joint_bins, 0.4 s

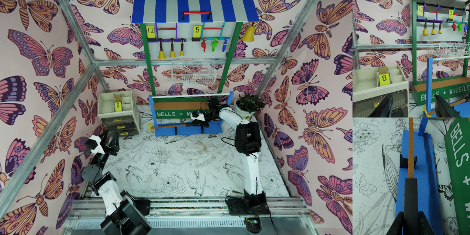R joints 15 135 113 -49 -46 -76, 476 -60 103, 5 76 -65, 99 7 15, 17. L joints 46 49 15 65 59 -26, 257 364 328, 92 -27 27, -28 -96 -1, 50. Camera -115 62 903, 63 0 -78, -1 -100 -1

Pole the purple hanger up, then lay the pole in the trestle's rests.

128 130 131 126 128 127 0 128 128 128 128 128 128 144
